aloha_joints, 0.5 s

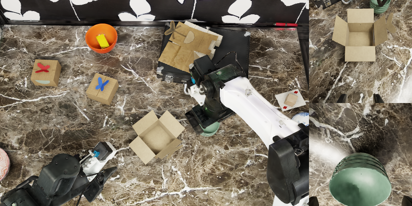R joints 26 110 86 -68 0 -4, 318 -148 78, -3 -1 -100, 50 -87 0, 93. L joints -43 37 31 -35 4 4, 168 131 156, 50 -57 -65, -75 -66 0, 29. Camera -1 -3 939, 40 2 -92, 1 -100 -2
[-0.752, 0.641, 0.547, -0.610, 0.065, 0.070, 0.32, 0.452, 1.924, 1.507, -1.179, -0.003, -0.075, 1.00]

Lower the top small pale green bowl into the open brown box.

[-0.752, 0.641, 0.547, -0.610, 0.066, 0.070, 0.32, 0.452, 1.947, 1.486, -1.125, -0.007, -0.073, 0.90]
